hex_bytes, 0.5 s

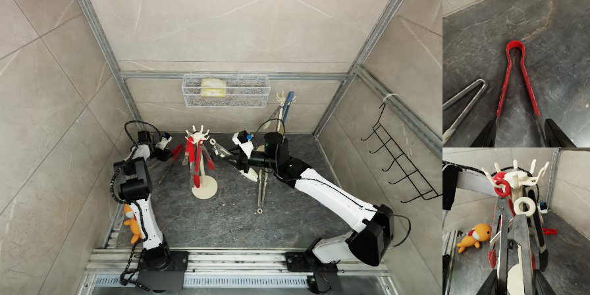R 29 540 414, -92 24 32, 34 6 94, 35. L -303 818 638, 33 78 54, 86 -2 -50, 49. Camera 885, 1 77 64, 100 -1 0

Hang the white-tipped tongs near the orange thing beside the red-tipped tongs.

8137FD80480580D7EEFFF80080080080080080078D
